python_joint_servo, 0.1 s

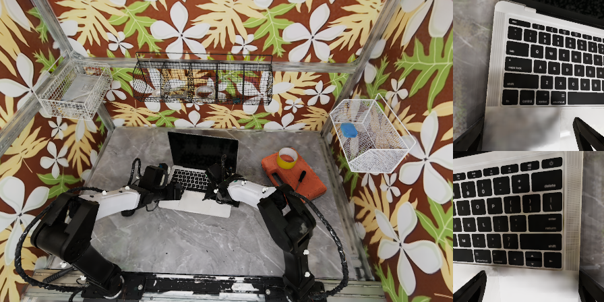R joints 39 112 71 -29 6 50, 337 -47 23, 32 12 -94, -17 -97 -18, 94. L joints -19 96 44 -3 3 -21, 355 170 26, 50 -24 -83, -7 -97 24, 94. Camera -88 -75 888, 61 1 -79, 3 -100 0
right.servo_j([0.685, 1.958, 1.238, -0.505, 0.106, 0.867])
right.gripper.move(0.094)
left.servo_j([-0.331, 1.680, 0.766, -0.060, 0.058, -0.361])
left.gripper.move(0.094)

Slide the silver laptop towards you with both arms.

right.servo_j([0.715, 1.912, 1.219, -0.436, 0.009, 0.855])
left.servo_j([-0.368, 1.613, 0.717, -0.081, 0.112, -0.419])
